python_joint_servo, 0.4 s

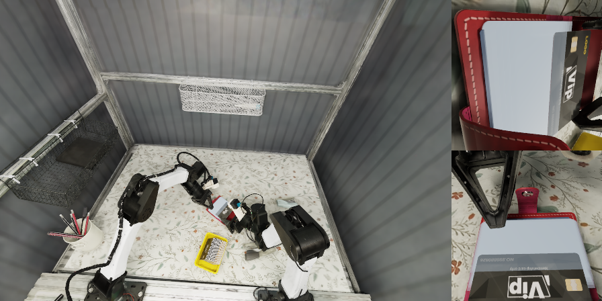R joints 21 106 22 55 -29 -15, 316 -91 24, 53 73 -43, 81 -59 -1, 85. L joints -26 135 102 -58 45 7, 344 0 26, -33 -63 -70, -41 -57 71, 0. Camera -78 -69 843, 70 1 -71, 5 -100 3
right.servo_j([0.370, 1.848, 0.390, 0.953, -0.506, -0.265])
right.gripper.move(0.085)
left.servo_j([-0.462, 2.356, 1.787, -1.005, 0.794, 0.115])
left.gripper.move(0.000)

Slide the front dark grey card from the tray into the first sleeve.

right.servo_j([0.395, 1.903, 0.443, 0.976, -0.489, -0.249])
right.gripper.move(0.082)
left.servo_j([-0.461, 2.368, 1.782, -0.995, 0.791, 0.117])
